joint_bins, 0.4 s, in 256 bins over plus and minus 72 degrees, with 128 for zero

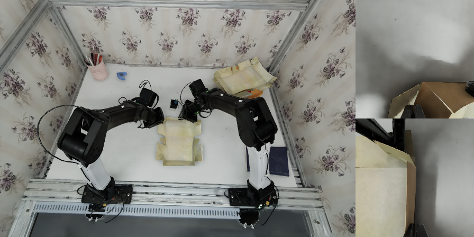R joints 28 124 85 -33 -32 -55, 361 3 36, 0 60 -80, 100 -1 0, 2. L joints -25 102 58 -21 16 -45, 338 96 39, 27 -42 -87, 21 -85 48, 0. Camera -118 15 832, 51 0 -86, 2 -100 1

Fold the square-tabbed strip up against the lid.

128 128 128 128 128 127 0 123 129 128 130 126 123 0
